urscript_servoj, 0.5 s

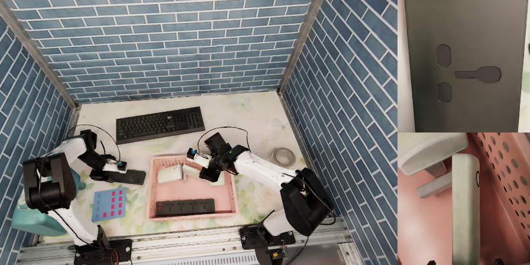R joints 33 83 51 -32 -15 -26, 250 -90 80, 19 44 -88, 89 -45 -3, 44. L joints 9 108 67 -56 14 111, 301 310 17, -8 -25 -96, -98 20 3, 58. Camera -119 -46 904, 57 -4 -82, -9 -100 -1
servoj([0.5716, 1.4520, 0.8886, -0.5624, -0.2642, -0.4605]) # right
rq_move(131) # right
servoj([0.1507, 1.8834, 1.1761, -0.9788, 0.2465, 1.9370]) # left
rq_move(94) # left

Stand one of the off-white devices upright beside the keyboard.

servoj([0.6177, 1.6027, 0.8577, -0.3488, -0.2460, -0.4072]) # right
rq_move(132) # right
servoj([0.1622, 1.8475, 1.2251, -1.0502, 0.2477, 1.9498]) # left
rq_move(26) # left
